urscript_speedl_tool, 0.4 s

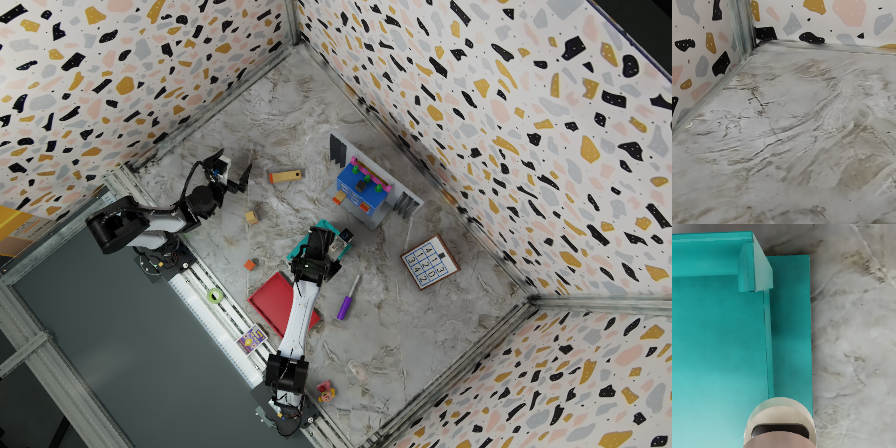R -22 1382 115, 20 96 19, 71 -1 -70, 22. L -304 1387 415, 45 18 88, 88 7 -47, 93. Camera 1508, 0 99 16, 100 0 0

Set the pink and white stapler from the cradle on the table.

speedl(in_tool([0.125, 0.123, 0.125, 0.11, 0.01, -0.36]), a=5) # right
rq_move(255) # right
speedl(in_tool([0.000, 0.000, 0.000, 0.00, 0.00, 0.00]), a=5) # left
rq_move(0) # left
